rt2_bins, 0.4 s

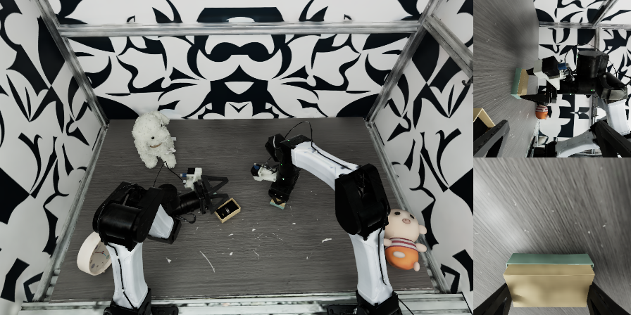R 380 -114 31, -2 -1 -100, 90 -45 -1, 75. L 350 83 110, 41 -91 -2, 2 -1 100, 90. Camera -104 56 876, 60 -1 -80, -1 -100 1

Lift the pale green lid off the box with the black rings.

0 128 130 157 133 126 129 50 128 128 128 128 128 128 0
